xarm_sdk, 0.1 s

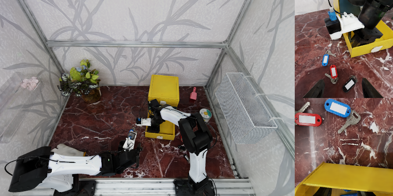R 326 -78 36, 0 34 -94, 100 -2 -1, 41. L 200 13 122, 80 -30 -52, -35 -94 -1, 64. Camera -108 -49 898, 63 -1 -78, 0 -100 1
right.set_servo_cartesian([325.9, -77.9, 36.3, -179.6, -20.1, 88.5])
right.set_gripper_position(383)
left.set_servo_cartesian([200.1, 12.7, 122.1, -178.8, -58.6, -21.6])
left.set_gripper_position(593)

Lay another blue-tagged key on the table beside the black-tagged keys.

right.set_servo_cartesian([327.2, -78.6, 22.8, -178.9, -19.6, 87.8])
right.set_gripper_position(397)
left.set_servo_cartesian([200.4, 13.0, 122.3, -178.7, -58.7, -21.6])
left.set_gripper_position(594)
